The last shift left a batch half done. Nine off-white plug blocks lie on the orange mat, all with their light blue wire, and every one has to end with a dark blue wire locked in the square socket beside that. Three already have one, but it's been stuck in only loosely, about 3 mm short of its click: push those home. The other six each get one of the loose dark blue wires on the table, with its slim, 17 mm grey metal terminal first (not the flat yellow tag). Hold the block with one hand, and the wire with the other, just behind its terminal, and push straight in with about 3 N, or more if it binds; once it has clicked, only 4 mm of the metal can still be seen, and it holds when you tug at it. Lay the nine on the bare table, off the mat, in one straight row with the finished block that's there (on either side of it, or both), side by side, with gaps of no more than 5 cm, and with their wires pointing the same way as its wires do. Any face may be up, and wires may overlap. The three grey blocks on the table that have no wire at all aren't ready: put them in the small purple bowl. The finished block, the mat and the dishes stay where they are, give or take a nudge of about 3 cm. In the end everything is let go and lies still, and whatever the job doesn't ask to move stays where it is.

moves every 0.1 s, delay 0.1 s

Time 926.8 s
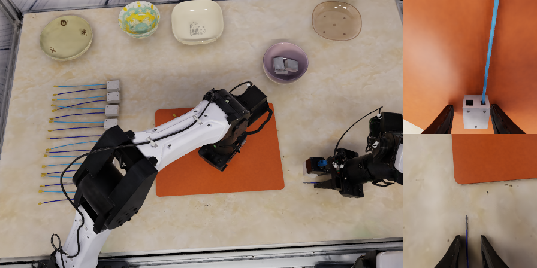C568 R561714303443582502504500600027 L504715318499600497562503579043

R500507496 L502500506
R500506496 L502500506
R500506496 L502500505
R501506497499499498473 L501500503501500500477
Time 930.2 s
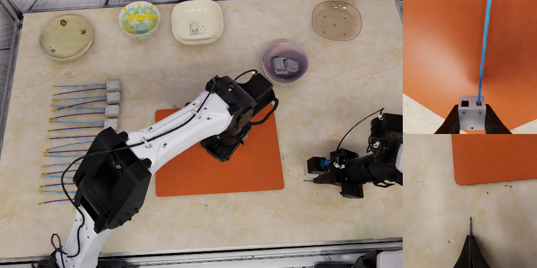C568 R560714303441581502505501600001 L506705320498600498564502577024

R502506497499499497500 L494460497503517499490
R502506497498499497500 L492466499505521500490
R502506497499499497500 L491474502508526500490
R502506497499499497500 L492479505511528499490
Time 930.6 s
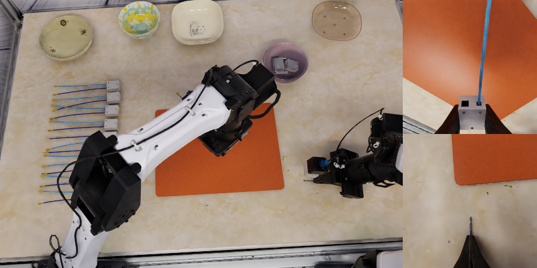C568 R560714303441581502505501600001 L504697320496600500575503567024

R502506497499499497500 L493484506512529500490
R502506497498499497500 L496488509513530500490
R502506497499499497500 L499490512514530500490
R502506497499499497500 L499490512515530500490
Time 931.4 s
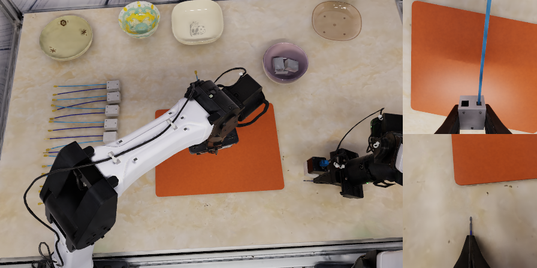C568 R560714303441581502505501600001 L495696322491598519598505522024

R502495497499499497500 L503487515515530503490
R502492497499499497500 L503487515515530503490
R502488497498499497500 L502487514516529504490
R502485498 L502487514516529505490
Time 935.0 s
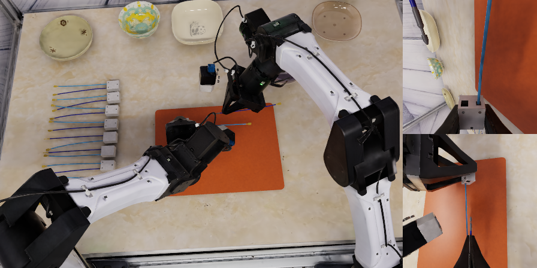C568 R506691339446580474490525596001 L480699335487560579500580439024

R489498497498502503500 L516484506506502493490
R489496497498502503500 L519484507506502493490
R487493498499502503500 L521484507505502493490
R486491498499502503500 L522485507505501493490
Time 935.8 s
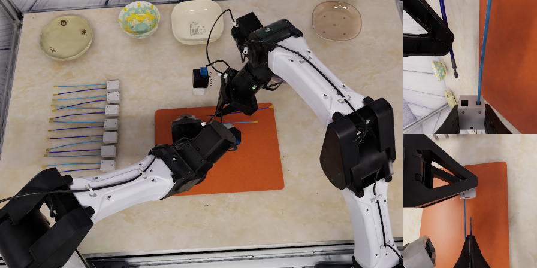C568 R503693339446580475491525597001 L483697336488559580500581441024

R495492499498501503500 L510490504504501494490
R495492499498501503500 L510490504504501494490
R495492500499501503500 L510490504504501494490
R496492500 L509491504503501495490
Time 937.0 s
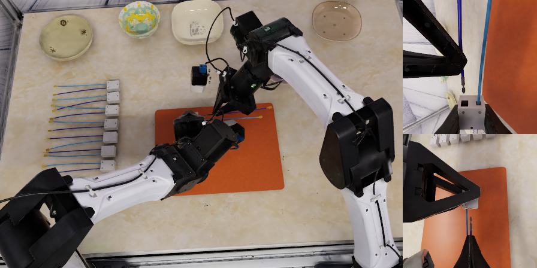C568 R501691339443578474492526596001 L485695337491556582504583444024

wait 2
L503501500
L505502501
L505503501
L505506500
L505509500
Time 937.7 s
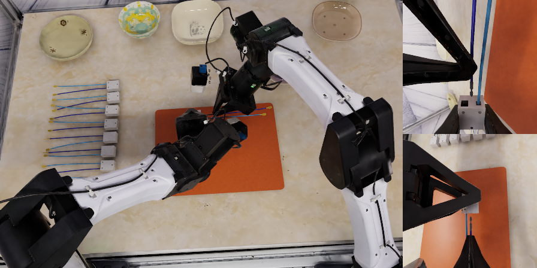C568 R501691339443578474492526596001 L487693338492555583506583445024

L506510500498500503490
L503512499498500504490
L502511499498500503490
L502510498
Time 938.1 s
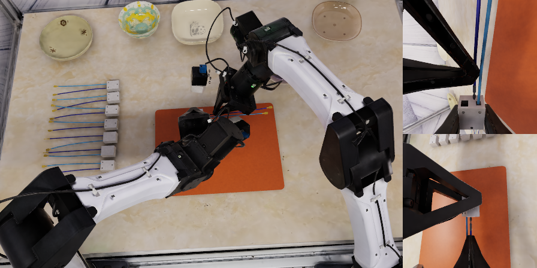C568 R501691339444578474492526596001 L488693338492555583505583445024

L502510499
L502510499
L502511499
L502509499
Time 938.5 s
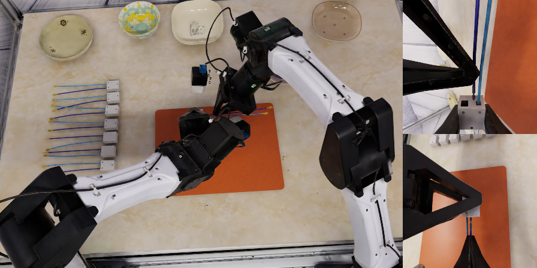C568 R501691338444578474492526596001 L488694338491556583505583445024

L502506498
L501502499
hold
L498501501
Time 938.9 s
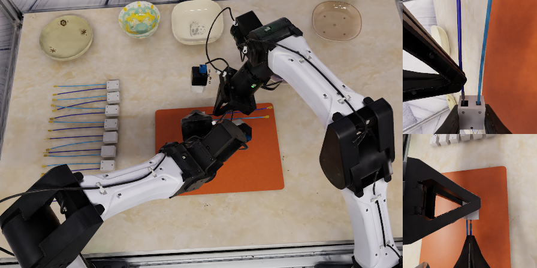C568 R501691338444578474492526596001 L489695338491556582504583444024

L498501501
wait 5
R497500500
R495500500
R493500500
R491500500
R489498500500500501500 L504500499500502499490
R486497500501499503500 L508498499500503497490
R483495499501498504500 L513497499500504495490
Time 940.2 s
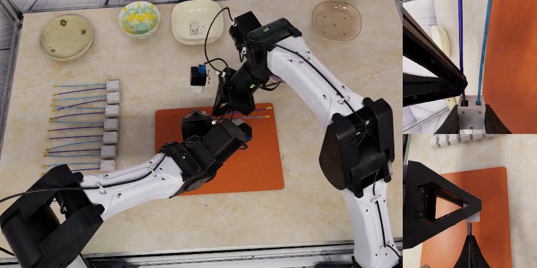C568 R501691338444578474493527596001 L489695338491556582504583444024

R480494498501497506500 L516496499501504494490
R481494498501497506500 L516496499501504494490
R482494498501497506500 L516496499501504494490
R482494498501497506500 L516496499501504494490
R482494498501497506500 L516496499500504494490
R482494498501497506500 L515496499500504494490
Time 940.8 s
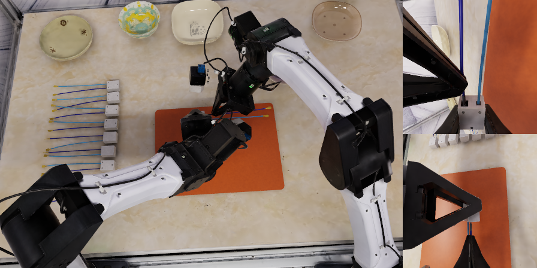C568 R501691338444579474493526596001 L489695338492556582504583444024

R482494498501497505500 L514496499501504495490
R488497498500498504500 L505498499500502499490
R491499498499499503500 L501500499500501500490
R493502498499499502500 L499503498499501501490
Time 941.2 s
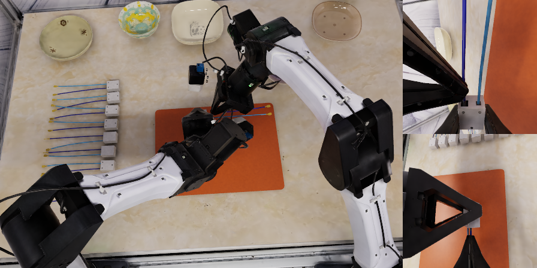C568 R500690339444579475493525597001 L491695339493555583506583445024

R495503498499499501500 L496503498499500503490
R497503498498500500500 L493504498498500504490
R499504499 L490505498498499505490
R501505499498500498500 L488505498498498506490
R501505499 L488505498498498506490
R501505498 L488506498498499506490
R502506498 L489507497497499505490
R502507498497500499500 L489507497497499505490
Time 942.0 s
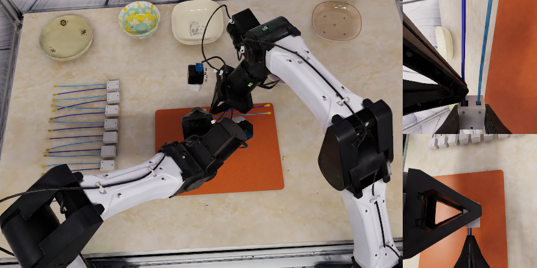C568 R500690339444579476492524597001 L490694339492554584506584446024

R502506498497500499500 L489507497497499505490
R502507498497500499500 L489507497497499505490
R502506498497500499500 L489507497497499505490
R502506498 L490506497497499505490
R502505499 L491505498498499504490
R503503500 L493504498499499504490
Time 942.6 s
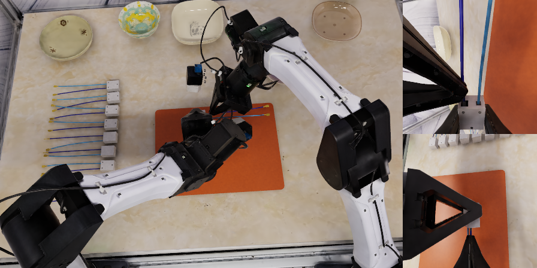C568 R499691339444579475492525596001 L490695338491556583505583445024

R504502501 L494503499499499503490
R504501501 L495502499
R504501501 L495502499
R504501501 L496502499
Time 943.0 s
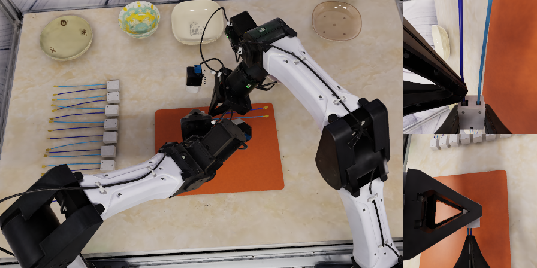C568 R499691338444578474492526596001 L489695338491556582504583444024

R504501501 L496501499
R504501501 L496501499
R504501501 L497501499
R504501501 L497501499
R504501501 L497501499
R503501500 L497501499
R502501500 L497501499
R502501500 L497501499
R502501500 L497501499
R502501500 L498501499
R502501500 L498501500
R502501500 L498501500
L498501500
L498501500
L498501500
L498501500
R500500500501500500514 L500500500500500500490
R499499500501500500513 L502500500500501499490
R499499500501500500509 L503499501
L511491506504501494490
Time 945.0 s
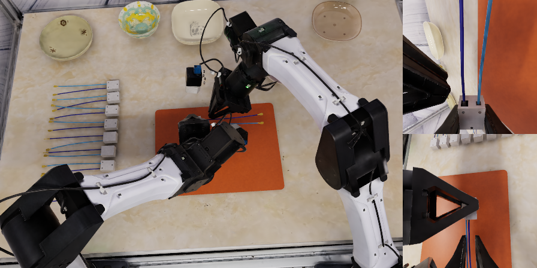C568 R499691338444578473492527596013 L486698336487559580498580440024

R507487503 L515487509506500491490
R516476507 L516486510506500490490
R519471509 L516486510506500490490
R529483502503501498537 L513486506505497486490
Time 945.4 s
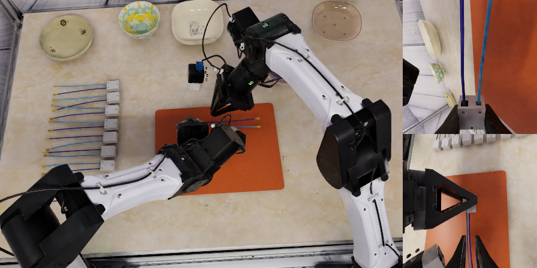C568 R501686339443578475492525596013 L485699335486560579497579439024

R537503490502502495537 L509486503503494481490
R541512482503503492520 L505487500502491478490
R541504489510503493500 L501486497501489476490
R540498497515504495500 L498486496500487476490
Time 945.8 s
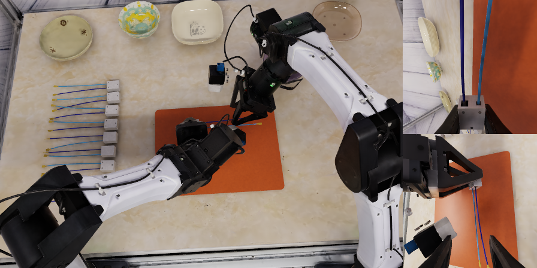C568 R513687335447581474497529596049 L485699334488562578506579439025

R540499500516504495500 L497486496500487476490
R540504500515504494500 L497488495499486477490
R540506499515504493500 L496490494499486477490
R540507498514503493500 L496490494499486477490
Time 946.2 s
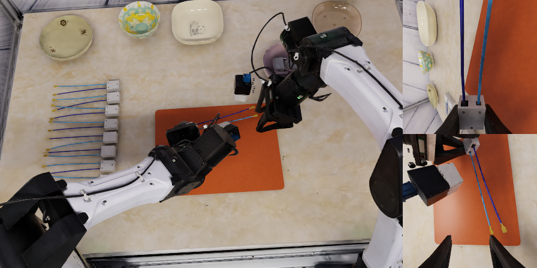C568 R527687331450585484503520598049 L482698331488566575526575438025

R541506498514503493500 L495490494499486478490
R542505499514504493500 L496489494499485478490
R542506497514504493500 L497489495499485478490
R528503501511502494500 L495490493498483476490
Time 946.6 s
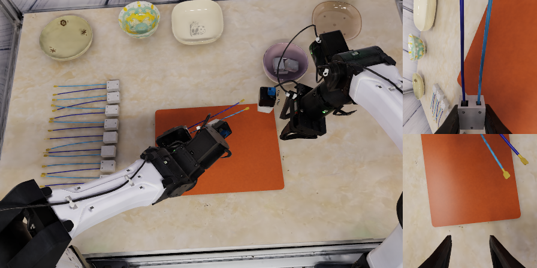C568 R540690327455589494509511599049 L479698328489570571544567440024

R514501506509500496500 L492491491497481475490
R504500509507499498500 L491491489496479474490
R501501507505499499500 L491492489496478474490
R501501504503499499500 L491493488496477474490
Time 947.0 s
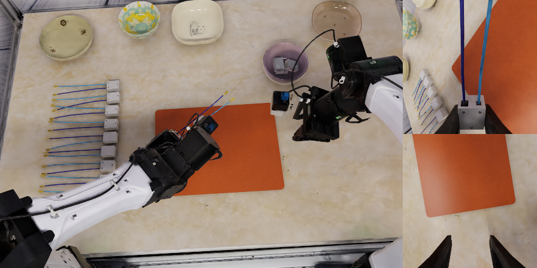C568 R546690327458591501512505599049 L474698324489575565565555447024

R500501503503499499500 L490494488496476475490
R501501503 L490494488496476476490
R501500502 L490493488495475476490
L490493488495475477490
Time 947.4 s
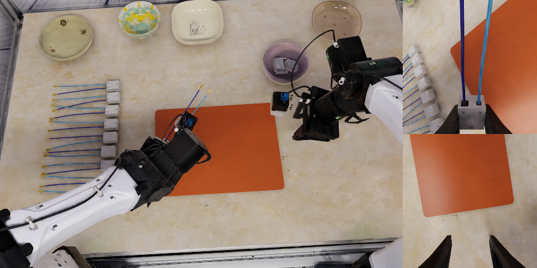C568 R546690328458591502511503599049 L469698319490580558584539461024

L490494488495475477490
L490495487495474478490
L490496487495474479490
L490495487495474480490
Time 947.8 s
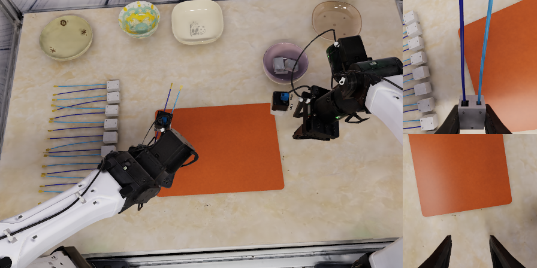C568 R546690328458591503511501599049 L464697313491586551596521481024

L490496487495474481490
L490495487495473481490
L490496487495473482490
L489496487495473483490
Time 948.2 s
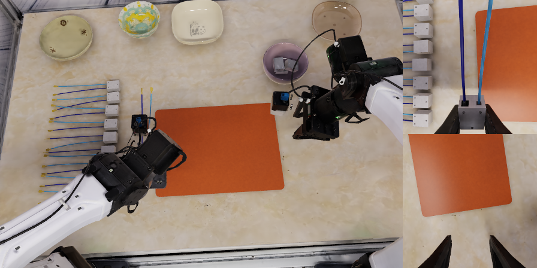C568 R546690328458591503511501599049 L460697309492590543600506505024

L489497487495473484490
L489497487495472485490
L489497487494472485490
L488497487494472486490
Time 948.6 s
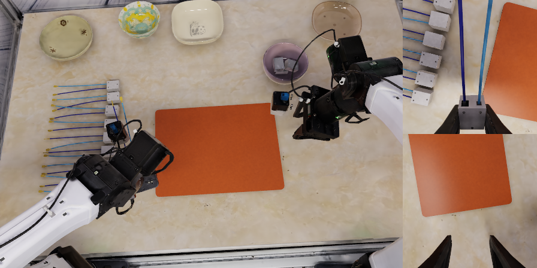C568 R546690328458591503511501599049 L455697304493593536595495531024

L488497486494472486490
L488498485494472487490
L488498485494472488490
L488498485494472489490
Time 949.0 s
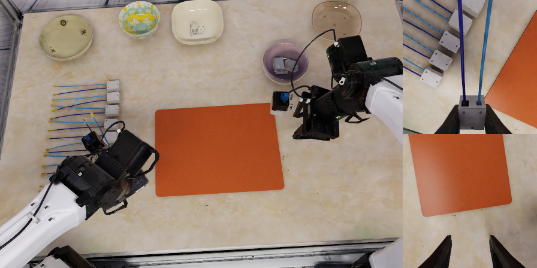C568 R546690328458591503511501599049 L450697299495596528582488556024

L488498485494472490490
L488498485494472491490
L488498485493471491490
L488499485493471492490
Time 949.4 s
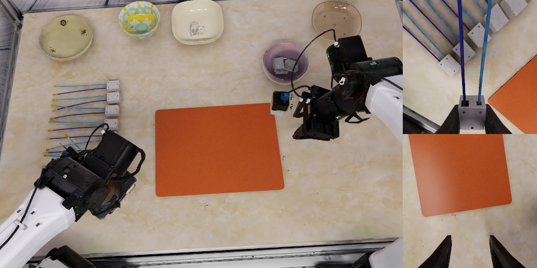C568 R546690328458591503511501599049 L446696294496598520562487577024

L487499484493471493490
L487499484493472494490
L487499484493472494490
L487499484493472495490
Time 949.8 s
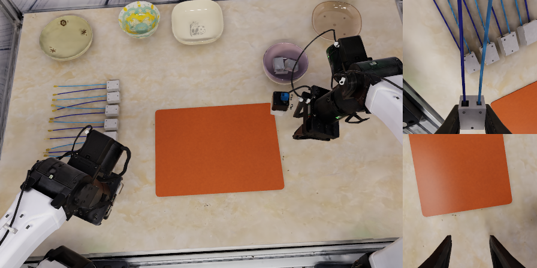C568 R546690328458591503511502599049 L441696289497599511537491592024

L487499483492472495490
L487499482492472496490
L486499482492471497490
L493514487494481498490
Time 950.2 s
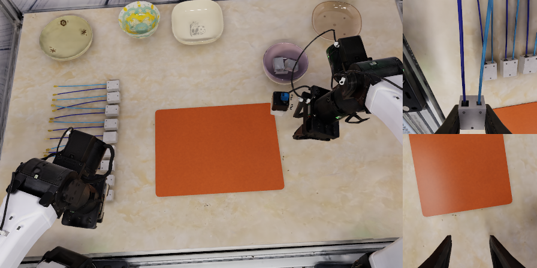C568 R546690328458591503511502599049 L436696284499600503510497599024

L499528492497490498490
L504535497499497498490
L507531506503500498490
L508525514506500497490
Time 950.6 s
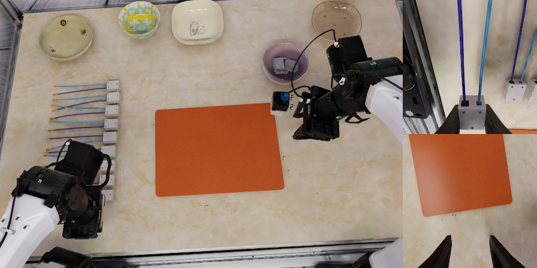C568 R546690328458591503511502599049 L434705278498600494498506600024

L508520517506500497490
L507514517506500497490
L507511517506500497490
L506509516505500497490
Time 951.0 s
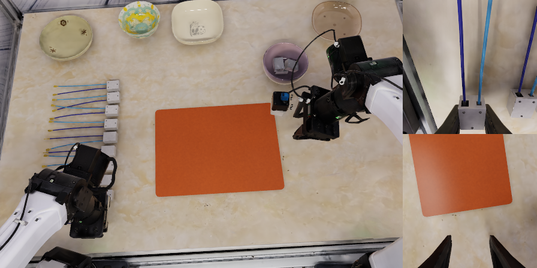C568 R546690328458591503511502599049 L435711280498600495499505600024

L505508515504500498490
L505507515504500498490
L504506515504500498490
L503504513504500498490
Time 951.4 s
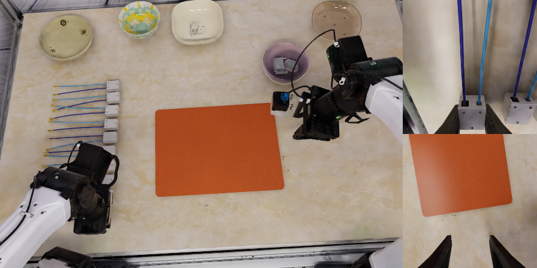C568 R546690328458591503511502599049 L435714282499600496499504600024

L503504511503500498490
L503504510503501498490
L503503509503501499490
L503502507503501499490
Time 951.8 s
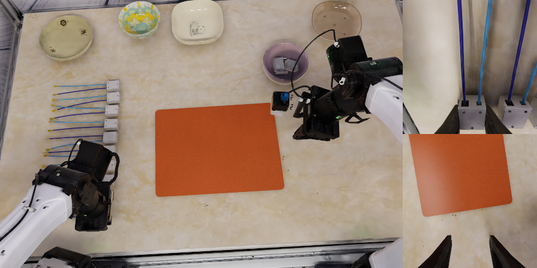C568 R546690328458591503511502599049 L435715284499600497498503600024

L503501507503500499490
L503501506
L502501505
L502501505
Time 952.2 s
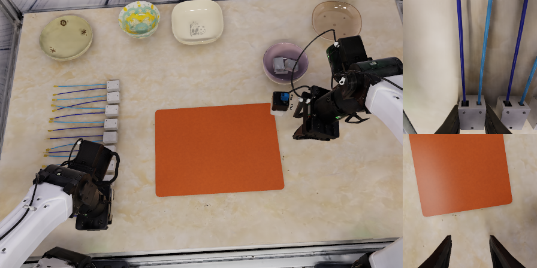C568 R546690328458591503511502599049 L436715285499600497498503600024

L502501504
L502500503
hold
hold
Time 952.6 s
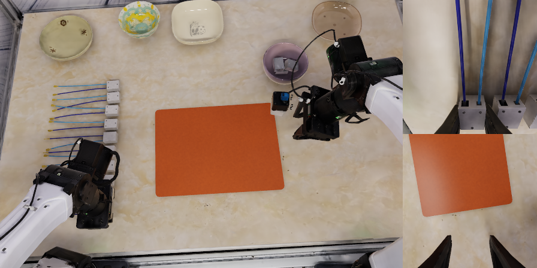C568 R546690328458591503511502599049 L436715286500600499498501600024

hold
hold
L500500500500500500514
L500501500500500500509
L500501500500500500508
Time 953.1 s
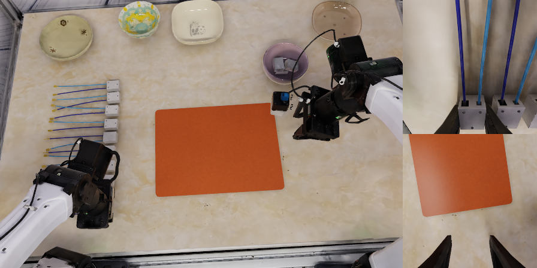C568 R546690328458591503511502599049 L436715286500600499498501600030

hold
L500494500
L500487500
L500478500
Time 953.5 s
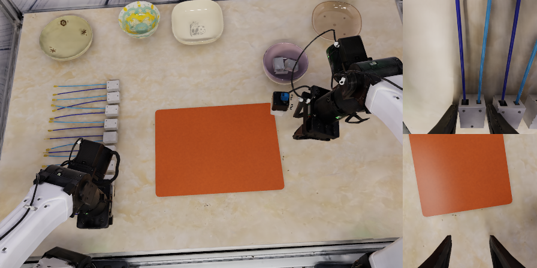C568 R546690328458591503511502599049 L436715286500600499498501600033

L500470501
L508459515
L514452527
L517460536498500500527
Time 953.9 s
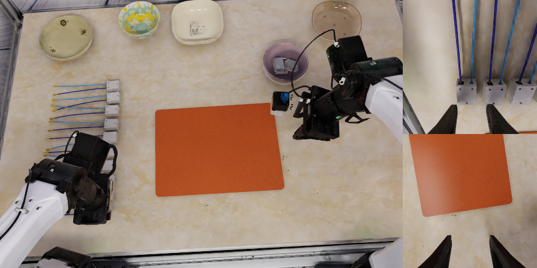C568 R546690328458591503511502599049 L437707289501600501498499600033

L516473536497500500527
L513484531496500501515
L510489520497500501500
L511487524
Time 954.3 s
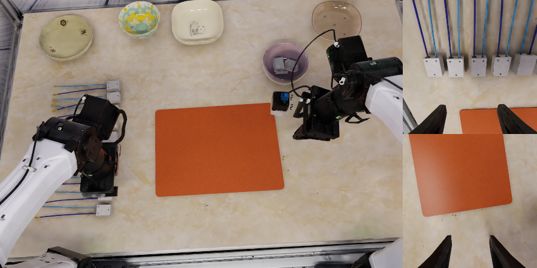C568 R546690328458591503511502599049 L442699302500600500499500600060

L512486528
L514485535
L512488528
L509489522
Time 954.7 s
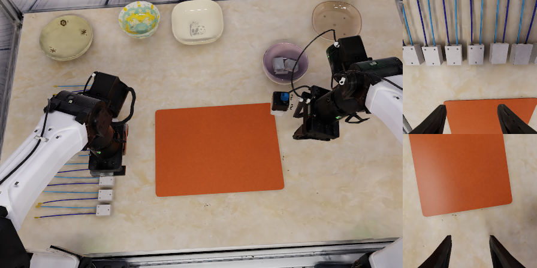C568 R546690328458591503511502599049 L446696313500600500499500600060

L507490517
L507490517
L506492515
L505493511
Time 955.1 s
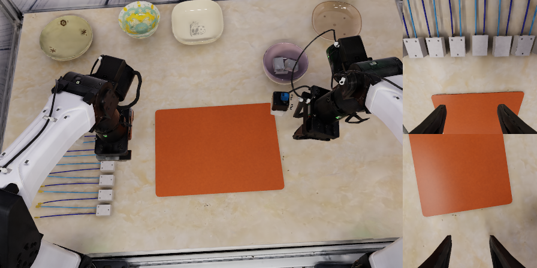C568 R546690328458591503511502599049 L449694320501600500499500600060

L503493509
L503493507
L503493507
L503494508
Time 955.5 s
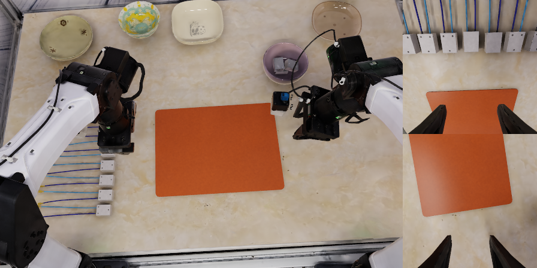C568 R546690328458591503511502599049 L450693323500600500499500600060

L503494508
L502495505
L501495502
L500496500
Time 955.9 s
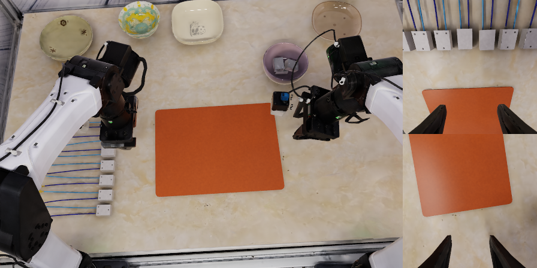C568 R546690328458591503511502599049 L451692325500600500499500600060

L500496500
L500497501
hold
hold
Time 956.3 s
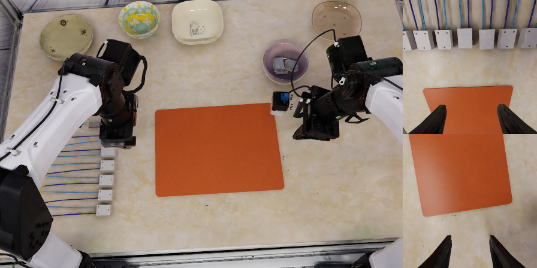C568 R546690328458591503511502599049 L451691325500600499499501600060

hold
hold
hold
hold
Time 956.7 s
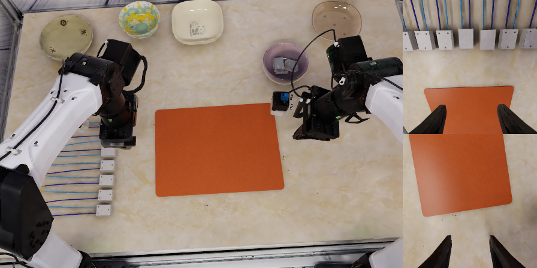C568 R546690328458591503511502599049 L451691325500600499499501600060

hold
hold
hold
hold
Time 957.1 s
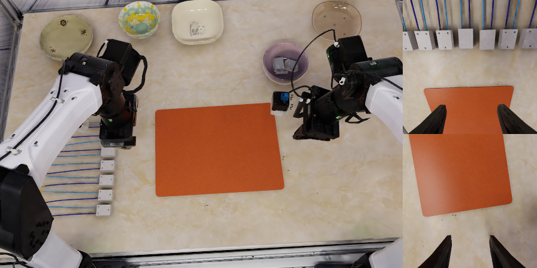C568 R546690328458591503511502599049 L451691325500600499499501600060

hold
hold
hold
hold
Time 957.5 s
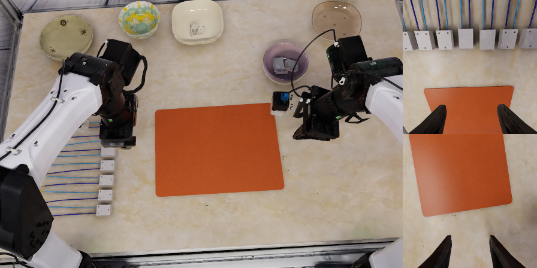C568 R546690328458591503511502599049 L451691325500600499499501600060

hold
hold
hold
hold
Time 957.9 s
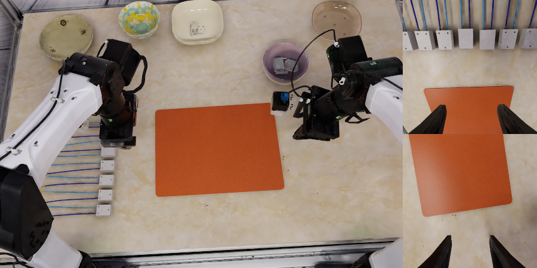C568 R546690328458591503511502599049 L451691325500600499499501600060

done
